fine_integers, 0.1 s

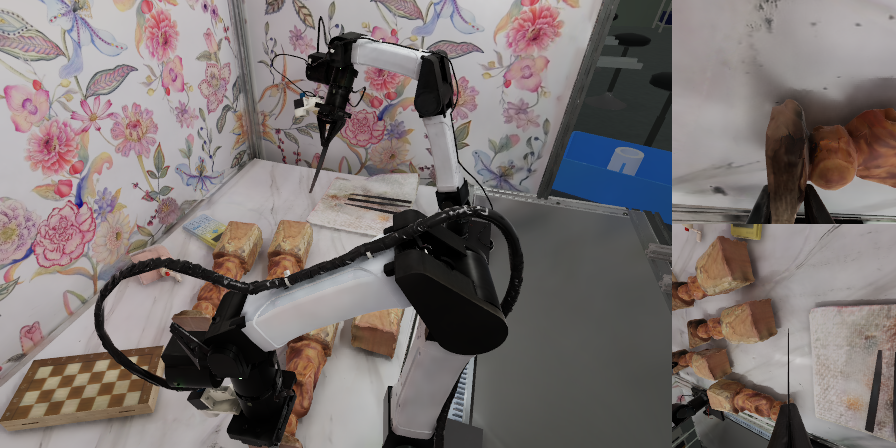R 367 -299 236, 15 46 -88, -11 -87 -47, 2. L 202 358 73, -9 0 -100, 11 -99 -1, 24. Camera 11 595 675, 28 -75 -59, -94 -34 -1
36725,-29935,23632,-26422,1931,-1597,158,20239,35835,7323,-31288,-1675,1404,2374

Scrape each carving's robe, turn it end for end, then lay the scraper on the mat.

36722,-29934,23625,-26422,1932,-1594,0,21769,35723,7532,-31456,-1127,186,0
